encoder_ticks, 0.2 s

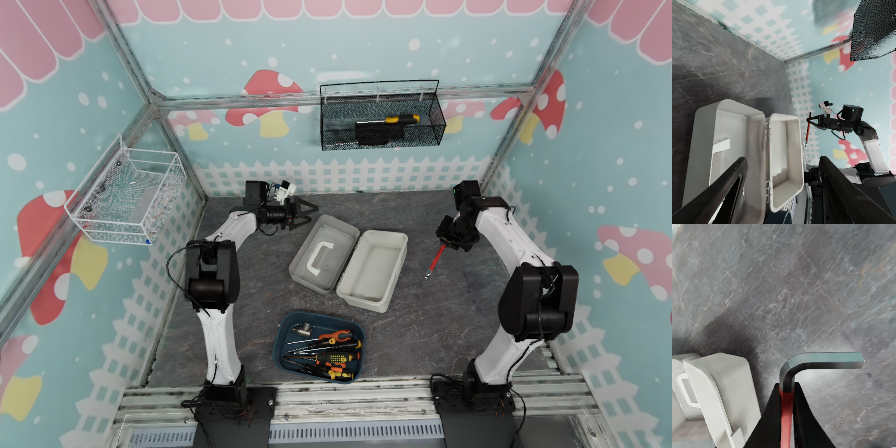R joints 0 101 87 -60 -3 34, 393 -299 143, 27 4 -96, -55 -82 -19, 11. L joints -4 123 95 -18 66 -28, 497 116 170, 22 -93 -30, -22 -35 91, 76. Camera -109 42 890, 62 -1 -79, -3 -100 -1
2050,3200,3035,1370,2015,2440,11,1999,3449,3128,1842,2796,1724,76

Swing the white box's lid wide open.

2050,3200,3035,1370,2015,2440,0,1999,3450,3215,1643,2819,1809,47
